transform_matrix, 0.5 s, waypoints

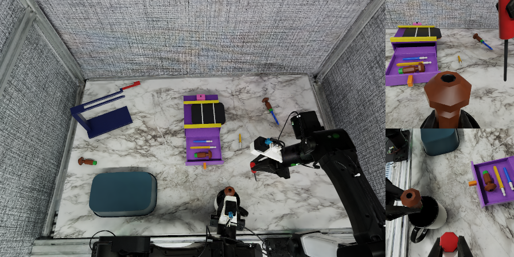R 236 -148 224, -3 74 -67, 98 -12 -18, 15. L 155 -67 139, 95 -17 -25, -17 -98 5, 21. Camera 32 49 914, 44 -1 -90, -2 -100 0
right matrix: 0.213 0.977 -0.032 0.236 0.662 -0.119 0.740 -0.148 0.719 -0.179 -0.672 0.224; gripper: 0.015
left matrix: 0.258 -0.166 0.952 0.155 0.006 -0.985 -0.173 -0.067 0.966 0.050 -0.253 0.139; gripper: 0.021

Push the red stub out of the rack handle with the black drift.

right matrix: 0.251 0.966 -0.066 0.238 0.949 -0.232 0.215 -0.228 0.193 -0.117 -0.974 0.116; gripper: 0.000
left matrix: 0.267 -0.176 0.948 0.154 -0.008 -0.984 -0.180 -0.069 0.964 0.040 -0.264 0.136; gripper: 0.000
